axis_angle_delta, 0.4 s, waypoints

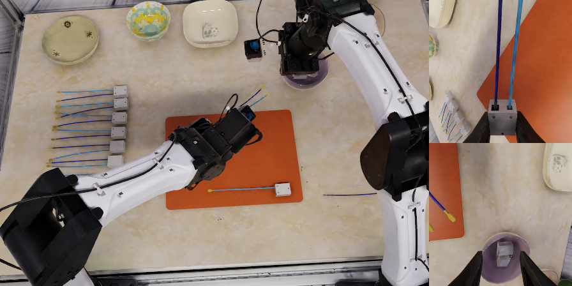R 488 -111 127, 23 25 -94, 96 8 25, 46. L 332 68 77, 60 12 -79, -60 -58 -54, 24. Camera 6 12 853, 37 4 -93, 1 -100 -4

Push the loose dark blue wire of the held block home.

right position: -4.3 4.2 0.8; rotation: 0.63 0.77 0.00 14.5; gripper: 2.4
left position: 0.9 -0.6 2.2; rotation: 0.47 -0.55 -0.69 15.5; gripper: 0.0
